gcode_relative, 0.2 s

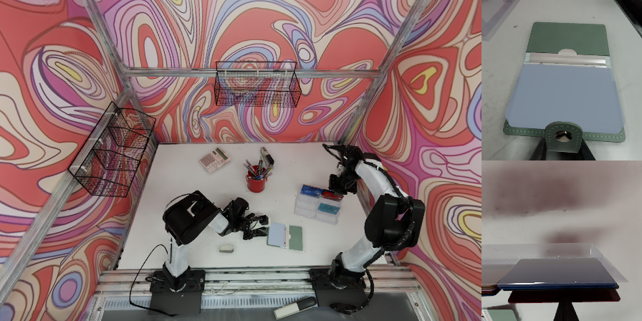R 307 -353 130, 4 -2 -100, -30 -95 0, 0. L 184 -41 13, -10 -85 -51, -99 11 2, 21. Camera -124 74 888, 63 -1 -77, -2 -100 1

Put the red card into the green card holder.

T1 G91 G1 X0.0 Y0.4 Z2.9 A0.2 B0.2 C0.0 S0.0
T2 G91 G1 X0.0 Y0.0 Z0.0 A0.0 B0.0 C0.0 S13.9
